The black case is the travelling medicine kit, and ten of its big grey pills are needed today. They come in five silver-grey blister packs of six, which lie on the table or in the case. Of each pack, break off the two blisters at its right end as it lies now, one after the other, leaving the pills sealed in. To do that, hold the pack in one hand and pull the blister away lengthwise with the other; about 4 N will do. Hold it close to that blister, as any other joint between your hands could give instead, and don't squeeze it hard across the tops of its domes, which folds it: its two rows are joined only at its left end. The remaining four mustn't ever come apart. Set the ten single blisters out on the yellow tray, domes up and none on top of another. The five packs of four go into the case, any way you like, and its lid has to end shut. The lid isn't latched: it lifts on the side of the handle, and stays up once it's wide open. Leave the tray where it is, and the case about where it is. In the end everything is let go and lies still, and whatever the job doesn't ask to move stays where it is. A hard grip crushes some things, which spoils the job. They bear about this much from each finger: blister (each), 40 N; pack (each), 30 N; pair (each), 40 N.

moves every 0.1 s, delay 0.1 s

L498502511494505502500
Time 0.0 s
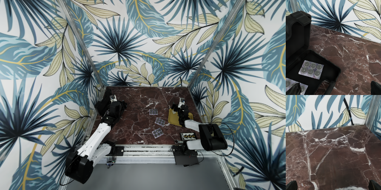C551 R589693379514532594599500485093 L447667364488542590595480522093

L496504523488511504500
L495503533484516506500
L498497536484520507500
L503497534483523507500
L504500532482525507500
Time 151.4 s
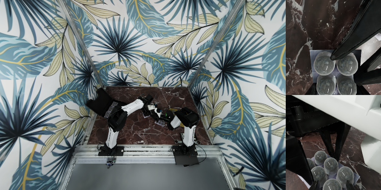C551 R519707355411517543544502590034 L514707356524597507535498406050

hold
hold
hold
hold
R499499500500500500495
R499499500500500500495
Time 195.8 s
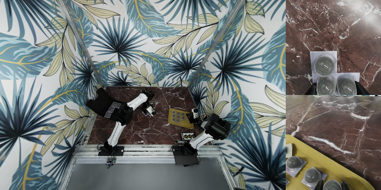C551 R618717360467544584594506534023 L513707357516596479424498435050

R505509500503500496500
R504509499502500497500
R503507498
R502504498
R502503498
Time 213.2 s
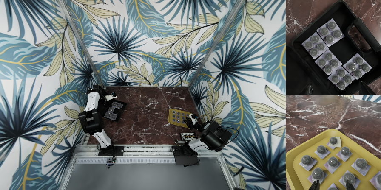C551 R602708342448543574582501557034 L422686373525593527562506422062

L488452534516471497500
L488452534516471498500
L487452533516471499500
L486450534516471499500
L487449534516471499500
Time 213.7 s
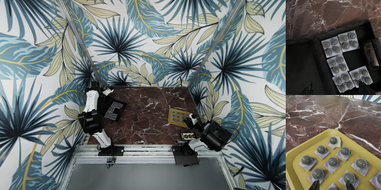C551 R603708342448543574582501557034 L419677381516590540585508448062

L480453536515474500500
L473460538514477500500
L464474539511483500500
L459487537508488500500
L456493532506492501500
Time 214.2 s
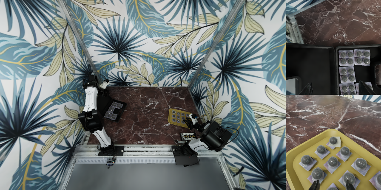C551 R603708342448543574582501557034 L411668393506586551595511470062

L469491523506495501500
L477487520507498502500
L482485519507500502500
L480484521508501502500
L480487519507501501500
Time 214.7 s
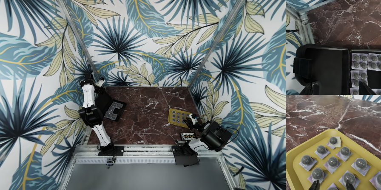C551 R603708342448543574582501557034 L400669399504586551596511475062

L483490516506501501500
L487489515506501501500
L489488514506501502500
L489487514507501502500
L489488514507501502500
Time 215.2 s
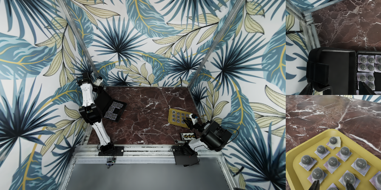C551 R603708342448543574582501557034 L396670401504586551596511474062

L488488514507501502500
L490488513507501502500
L493488512507501501500
L495488510506501501500
L496487511507501502500
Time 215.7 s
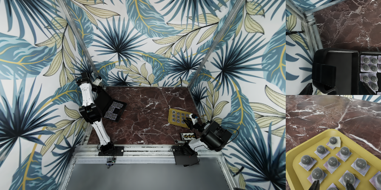C551 R603708342448543574582501557034 L394670402504586551596510474062

L495487511507501502500
L495488511507501502500
L495488510507500502500
L496490509506500502500
L497494506504500501500
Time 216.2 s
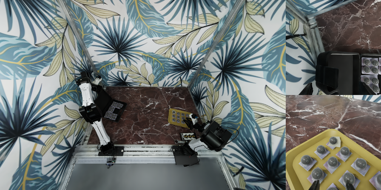C551 R603708342448543574582501557034 L393668404504584554596512474062

L499496503
L499498501
hold
hold
hold
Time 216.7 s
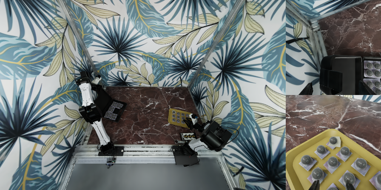C551 R603708342448543574582501557034 L393667405504583556596513474062

hold
L501500499499500500531
L501500499499500500531
L501500499499500500517
L501502499
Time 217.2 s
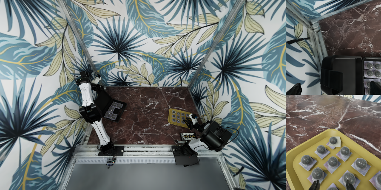C551 R603708342448543574582501557034 L393666405503582557596514474092

L501503498
L501503499
L497518501
L494532504
L492544505
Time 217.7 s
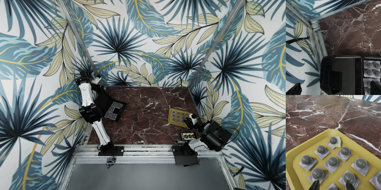C551 R603708342448543574582501557034 L393675404505585552596510474092

L490538505
L499513505506500503500
L509494503508500504500
L522472499509501505500
L530457496509500505500
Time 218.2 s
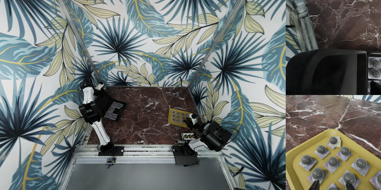C551 R603708342448543574582501557034 L395687402506587550596508473092

L537452494509500505500
L541457490507500503500
L532469491505499502500
L532477489503498501500
L534482487502498501500
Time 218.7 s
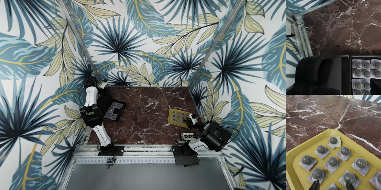C551 R603708342448543574582501557034 L406676401504584554595513473092

L535485485
L541488483
L543491483
L538493484502498500500
L538498484502497500500
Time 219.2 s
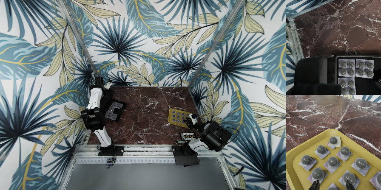C551 R603708342448543574582501557034 L423675395504584554595514471092

L537502484502497500500
L533503486502497500500
L534507486502497500500
L533511486503496500500
L529510487503496500500
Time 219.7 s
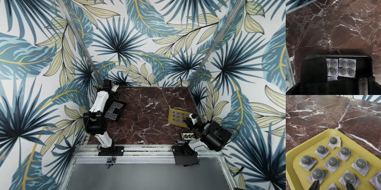C551 R603708342448543574582501557034 L436679391504585553595514471092

L528513488503496500500
L526515490504496500500
L522514491505496500500
L521517492505496500500
L519518494505496500500
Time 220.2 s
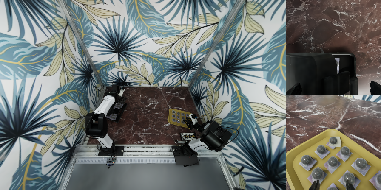C551 R603708342448543574582501557034 L448689385505586551595512470092

L513509497506496501500
L511509498506496501500
L509508500507496501500
L509511499506496501500
L506505499505497501500
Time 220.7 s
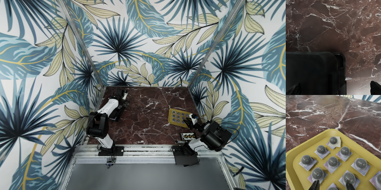C551 R603708342448543574582501557034 L454698383504586552595513471092

L504504501505497500500
L502504501505497500500
L502508499504497501500
L503509498503498501500
L503507499503498501500
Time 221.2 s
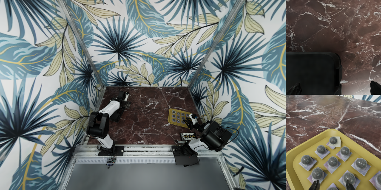C551 R603708342448543574582501557034 L456701382505584554595513472092

L502508500503498501500
L502509499503498501500
L502510498502498502500
L501508498502498502500
L499506499502497502500
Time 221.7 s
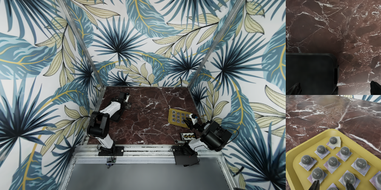C551 R603708342448543574582501557034 L458703382505584555595513472092

L498504499502497501500
L497504499501497501500
L498504499
L498504498
L498503498
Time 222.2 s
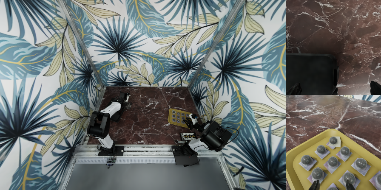C551 R603708342448543574582501557034 L457703382504583555595514473092

L499502499
hold
hold
hold
hold
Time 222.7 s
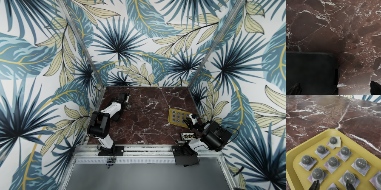C551 R603708342448543574582501557034 L457704382502583556596515475092

L500478493
L500457487
L500436482
L501418483503500499500
L500438486
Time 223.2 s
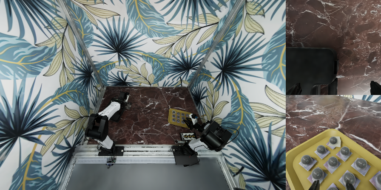C551 R603708342448543574582501557034 L458690380503582557595515474092

L498469486
L496495487495500501500
L497502490495500502500
L498498494
L499496498
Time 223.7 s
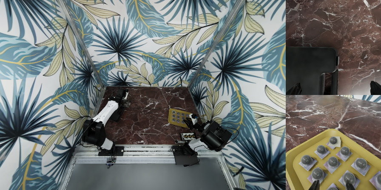C551 R603708342448543574582501557034 L457684376502583555595515474092

L500494501
L501493503
L501493503
L501496502
L500498501
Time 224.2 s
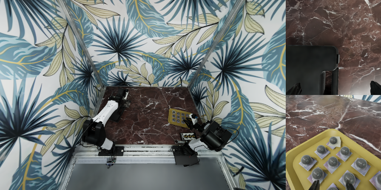C551 R603708342448543574582501557034 L457683376502583555595515474092

L500498501
L500498501
hold
hold
hold
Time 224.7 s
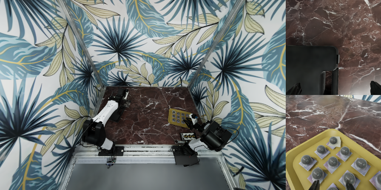C551 R603708342448543574582501557034 L457683376502583555595515474092

hold
hold
hold
hold
hold
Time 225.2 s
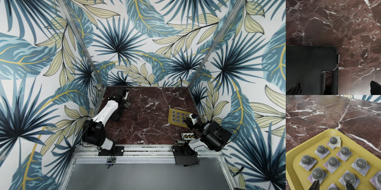C551 R603708342448543574582501557034 L457683376502583555595515474092

hold
hold
hold
hold
hold
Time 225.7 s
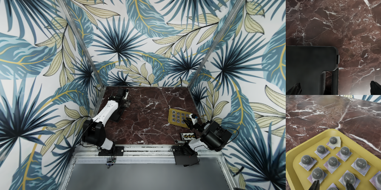C551 R603708342448543574582501557034 L457683376502583555595515474092

done
